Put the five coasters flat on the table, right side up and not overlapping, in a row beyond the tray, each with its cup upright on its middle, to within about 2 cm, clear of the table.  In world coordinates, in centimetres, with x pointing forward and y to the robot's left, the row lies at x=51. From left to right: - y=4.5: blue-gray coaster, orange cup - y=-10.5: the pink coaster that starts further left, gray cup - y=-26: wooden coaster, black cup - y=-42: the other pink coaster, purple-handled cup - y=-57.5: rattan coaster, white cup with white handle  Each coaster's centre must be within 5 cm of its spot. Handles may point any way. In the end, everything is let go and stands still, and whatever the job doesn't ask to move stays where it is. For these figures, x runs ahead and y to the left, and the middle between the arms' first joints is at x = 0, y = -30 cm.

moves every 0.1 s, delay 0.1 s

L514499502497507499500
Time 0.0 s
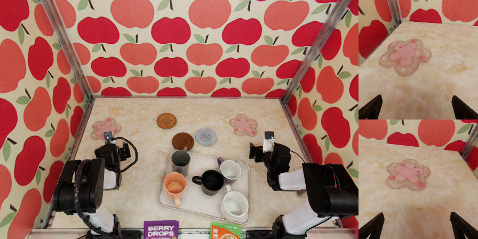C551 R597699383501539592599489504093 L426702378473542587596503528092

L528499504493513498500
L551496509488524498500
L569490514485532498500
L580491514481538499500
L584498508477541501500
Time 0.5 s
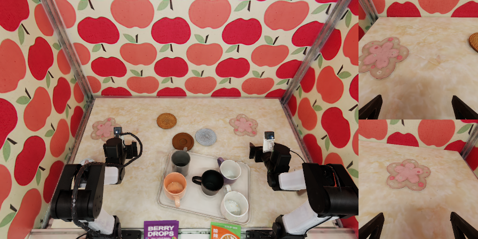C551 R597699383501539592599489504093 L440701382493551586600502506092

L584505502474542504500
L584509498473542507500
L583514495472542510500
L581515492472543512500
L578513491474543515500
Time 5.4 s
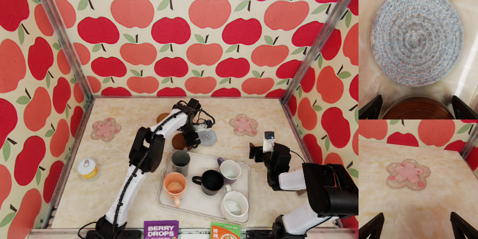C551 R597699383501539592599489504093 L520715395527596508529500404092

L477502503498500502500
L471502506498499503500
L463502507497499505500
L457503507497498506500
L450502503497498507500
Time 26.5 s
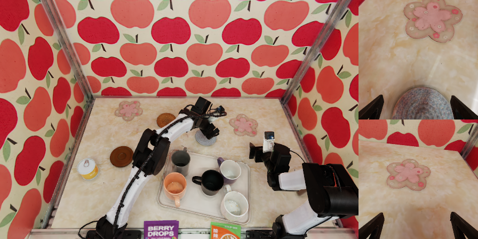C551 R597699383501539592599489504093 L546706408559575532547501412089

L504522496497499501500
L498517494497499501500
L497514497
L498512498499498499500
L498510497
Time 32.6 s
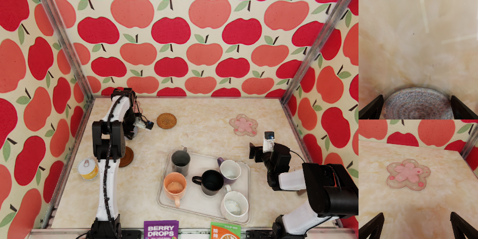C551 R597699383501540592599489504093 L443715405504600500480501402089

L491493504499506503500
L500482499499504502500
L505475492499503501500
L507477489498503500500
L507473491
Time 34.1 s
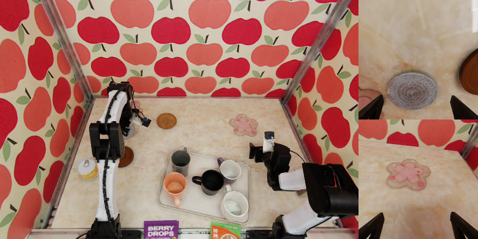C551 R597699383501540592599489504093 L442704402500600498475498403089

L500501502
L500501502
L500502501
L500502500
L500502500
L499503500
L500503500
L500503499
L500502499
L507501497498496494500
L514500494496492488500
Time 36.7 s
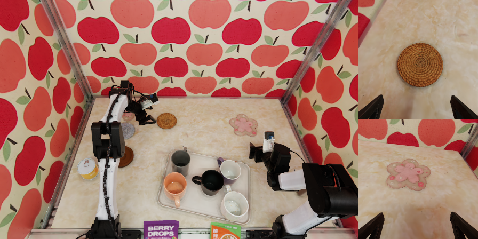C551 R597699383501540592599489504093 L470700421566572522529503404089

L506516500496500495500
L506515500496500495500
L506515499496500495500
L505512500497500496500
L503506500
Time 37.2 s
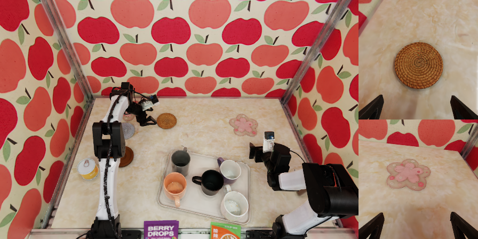C551 R597699383501540592599489504093 L471703421567571520530499404089

L502500500
hold
hold
L500501499
hold
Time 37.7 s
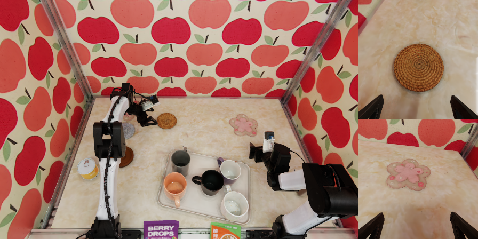C551 R597699383501540592599489504093 L471704421569570520530498404089

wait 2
L501512498
L503523498
L506525499
L508517506503500501500
L508510510505500501500
L506510510504500501500
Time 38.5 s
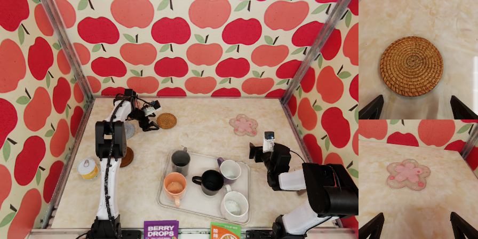C551 R597699383501540592599489504093 L474711419569570518529496404089

L503511507
L500510505
L499506504
L498502504
L498501504
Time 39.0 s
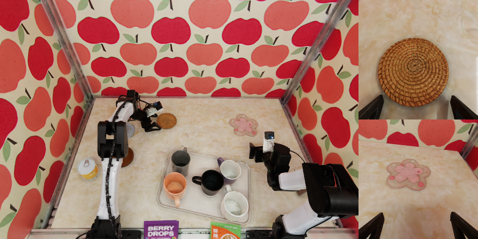C551 R597699383501540592599489504093 L476714421570569518528497404089

L498501504
L498501503
L498501503
L498501503
L498502502
L498501502
L498500502
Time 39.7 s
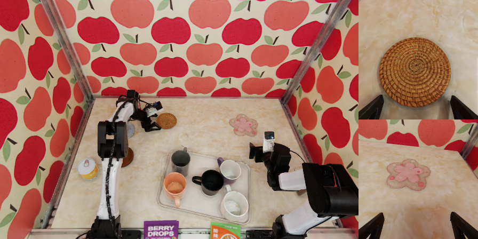C551 R597699383501540592599489504093 L475714421569570519529498404089

hold
hold
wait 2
L504502501
L508505502
L512507501
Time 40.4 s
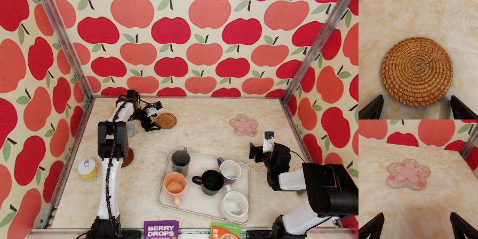C551 R597699383501540592599489504093 L475714422569570520529499404089

L516509500
L520507494498502500500
L522506489498504500500
L524506485497505501500
L526505482497506501500
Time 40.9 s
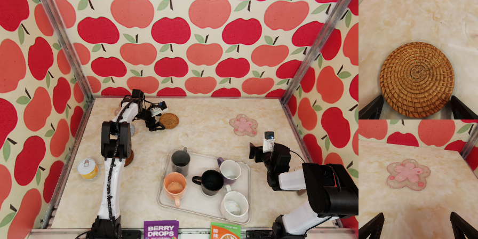C551 R597699383501540592599489504093 L482715422569570519527500404089

L530506478497508502500
L534507474497510502500
L537506470497509503500
L538505468497507504500
L538505467497504504500
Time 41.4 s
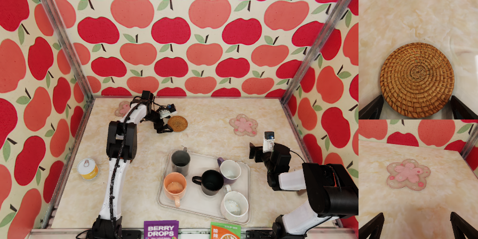C551 R597699383501540592599489504093 L494715418572569513518500402089

L537505469497502504500
L536505471497499504500
L535504473497497504500
L534504474497496504500
L535504475497495504500
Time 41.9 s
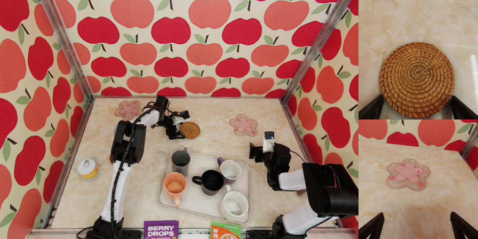C551 R597699383501540592599489504093 L510715408571570510514500401089

L534504475497495504500
L534503475497494504500
L533503475497494504500
L533504475497494503500
L533505476497496503500
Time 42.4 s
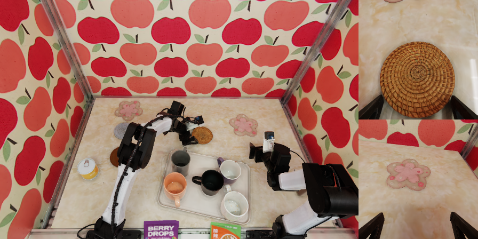C551 R597699383501540592599489504093 L526715400570571512517500401089

L533507477497497503500
L533508477497498503500
L534508479498499503500
L535509481498499502500
L536509484498500502500
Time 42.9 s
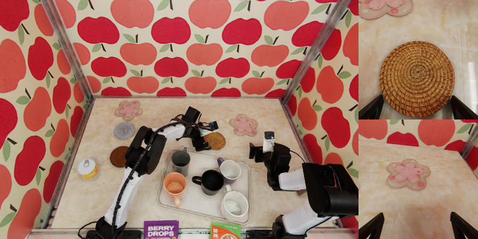C551 R597699383501540592599489504093 L542715392569572512516500401089

L536511486
L536513487498500502500
L533514488497500503500
L532514489497500503500
L527514489497500504500
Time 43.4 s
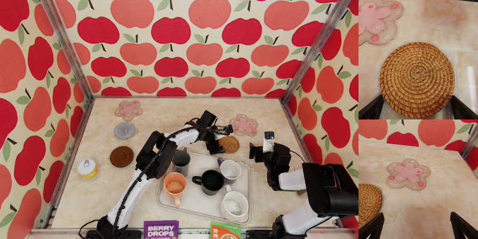C551 R597699383501540592599489504093 L559715389570570511514501401089

L523515489497500505500
L519515490496500505500
L517515490496499505500
L506506491497499505500
L498496492497499505500
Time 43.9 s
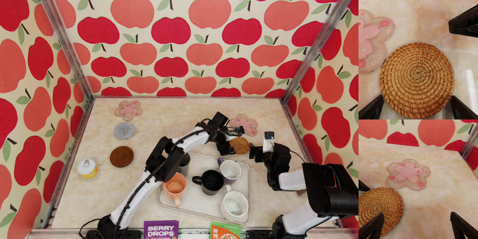C551 R597699383501540592599489504093 L570715387571570509512501401089

L491482493497499504500
L488469495498499504500
L488462496
L488456497
L493456499
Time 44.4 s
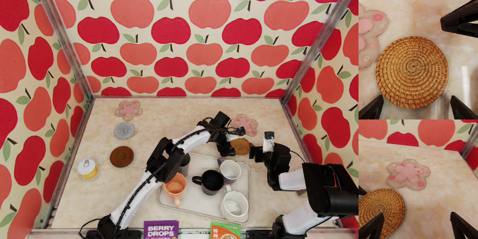C551 R597699383501540592599489504093 L568714385566574506513496401089

L497458501504500497500
L500461504505500496500
L500465504505500496500
L500468504504500497500
L500468504504500497500
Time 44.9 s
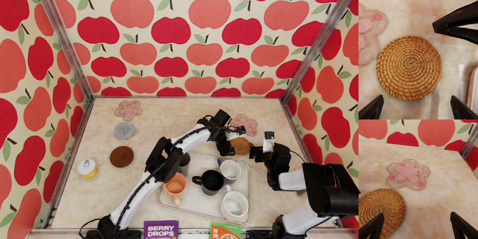C551 R597699383501540592599489504093 L567711384565576504513495401089

L501469504505500496500
L501475505504500496500
L500486504503500498500
L499501502
L499511501
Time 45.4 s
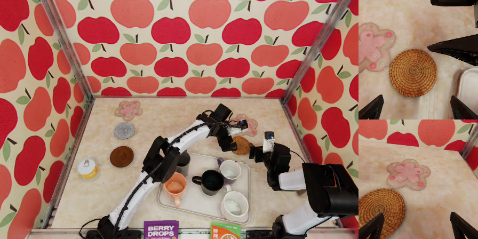C551 R597699383501540592599489504093 L568700384568573508513498401089

L499511501
L500511501
L500511501
L500510500
L500510500
L500510500
L500510500
L500509500
L500504500
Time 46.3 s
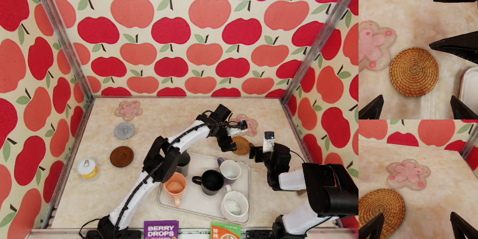C551 R597699383501540592599489504093 L567702385568573508513498401089

hold
L500496500
L500496500
L500496500
L500496500
L500496500
L500496500
L500496500
L500497500
R500500507494496500500 L486494502500496502500
R501499514488493501500 L472491503500491504500
R502497525478487500500 L448484506499484508500
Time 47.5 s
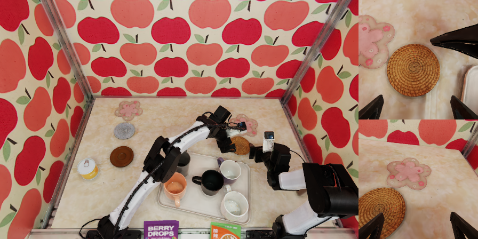C551 R597700384500542591599490505093 L565706384566575507514497401089

R500497530470482500500 L435468512500479508500
R497505528462477498494 L428457517501475508500
R494520520454474497494 L424458518501473509500
R492537510449473495495 L422468513498472511500
R492541502447473493500 L420479506494472513500
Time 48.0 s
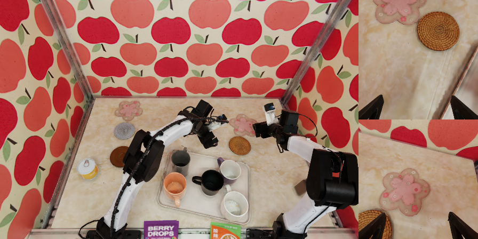C551 R601690406487564575596488527087 L539697389553582522540499408089

R493538494452475492500 L427487501491475513500
R494533488457478492500 L433490498491478511500
R494532478466483494500 L448492495492483509500
R493530474473487495500 L460493492492487507500
R493525473480491497500 L477494491494492505500
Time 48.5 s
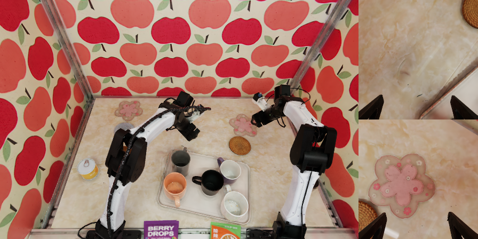C551 R601698415482590539585495552086 L514692393535589529563500423089

R494516480486494498500 L488495490496495503500
R496509486491496499500 L494493491498497502500
R496506490493497500500 L496492493499497501500
R496506492494498500500 L497492493
R496506492495498500500 L497491492
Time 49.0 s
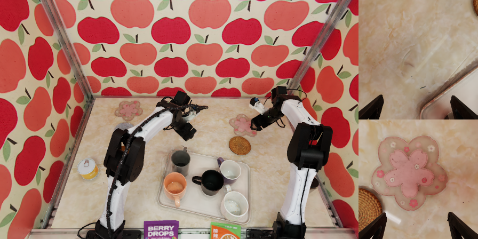C551 R601702411483594528583499556086 L510693392531591527567499426089

R496507492495498500500 L498492493
R496506493496498500500 L498496495
R497505495497499501500 L499501497
R498502498 L499505498
L500504499
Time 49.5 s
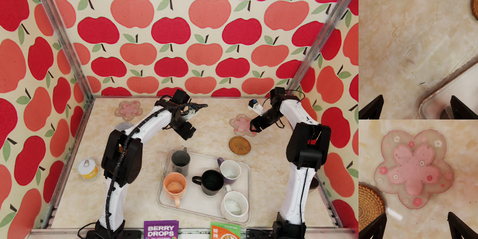C551 R600704409482596523582501558086 L509690391530591528569500427089

R500498501 L501503500
R500498501 L501502500
L501502501
L501502501
L501502501
L501502501
L501502501
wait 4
R497510501
R494521502500499499500
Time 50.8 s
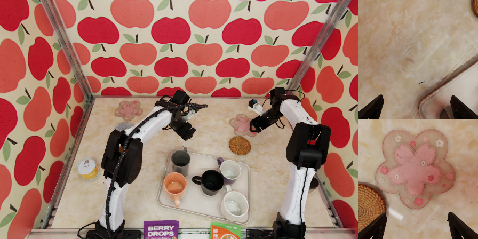C551 R600704409481596523581502558086 L508690390530591528569499427089

R494529501
R494534500
R496530500
R498524500
R499518500
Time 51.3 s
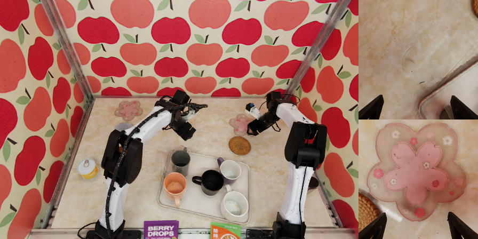C551 R598711410481595523581502559086 L508690390530591528569499427089

R499517499
R498515498
R498514496
R498512496
R499511495
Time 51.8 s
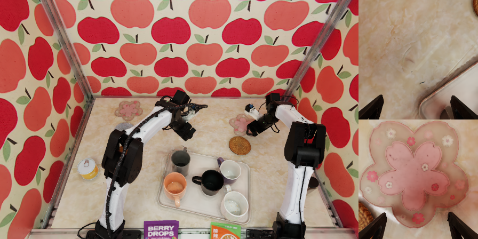C551 R598713411481595525581500559086 L508691390530591527569499427089

R498511495
R498511495
R498509496
R500506498
R501503499
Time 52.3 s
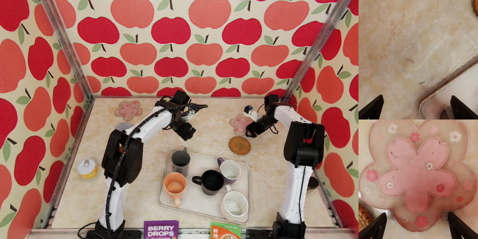C551 R597715410481595523580501559086 L508691390530591527569499427089

R502501499
R502501499
R501501499
R501501498
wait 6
R500503498
R501504498
R500504498
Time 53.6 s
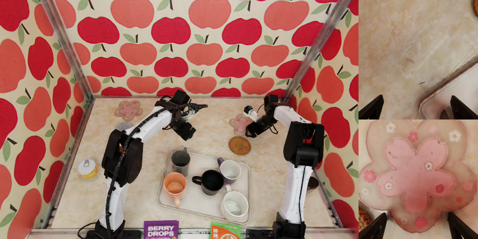C551 R598716410482595524581501559086 L509690391530591528569499427089

R500504498
R500504498
R500504498
R500504498
R500504498
R500504498
R500504498
R500504498
R501504498
R500504498
R500504498
R500504498
R500504498500500500468
R500504498500500500468
R500504498499500500483
R501504498498500500488
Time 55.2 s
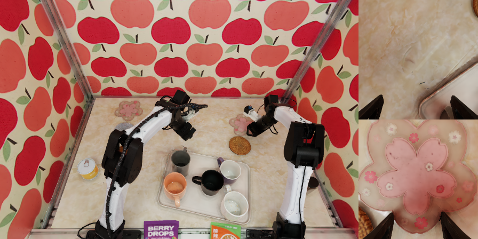C551 R597716410481595525581501559066 L509690391530591528569499427089

R501504498498500500488
R501504498499500500488
R501491499
R501478499
R501471500
R500464501
R500468505
R500472508504499501490
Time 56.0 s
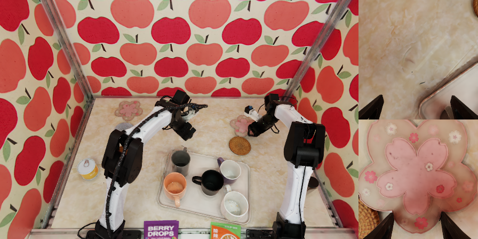C551 R598713408483597519581503558066 L509690391530591528569499427089

R500475509505499501490
R499476511506499501490
R499478512507499501490
R499478513507499501490
R499480512507499501490
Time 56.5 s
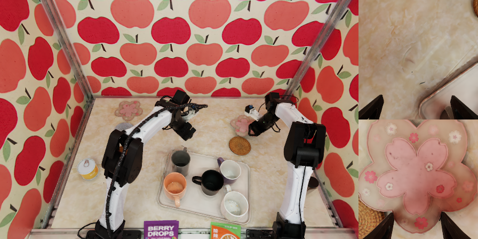C551 R598711407483597518581504558066 L509690391530591528569499427089

R498483509506499501490
R498488504504499501490
R498489503504499501490
R498490503503500500490
R499491503503500500490
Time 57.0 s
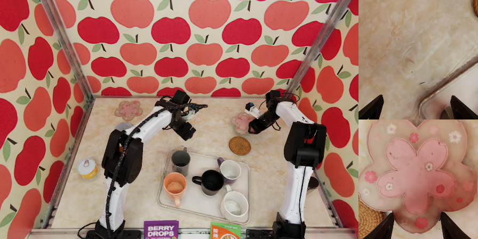C551 R598709409482596521581503558066 L509690391530591528569499427089

R500495502
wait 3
R500502499
R500502499
R500502499
R500502499
R500502499
R500502499
R500502499
R484502495499502500490
R468503491499505500490
